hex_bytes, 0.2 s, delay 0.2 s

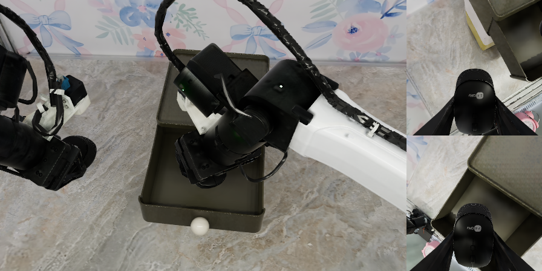R -4 536 362, -33 90 29, 85 15 50, 59. L -218 529 360, 26 89 37, 83 -1 -56, 59. Camera 778, -1 79 61, 100 1 0

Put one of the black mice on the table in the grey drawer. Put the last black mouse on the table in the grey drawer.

7FD7FF7FA8088008026E07FC7FD8028007FF8076AC
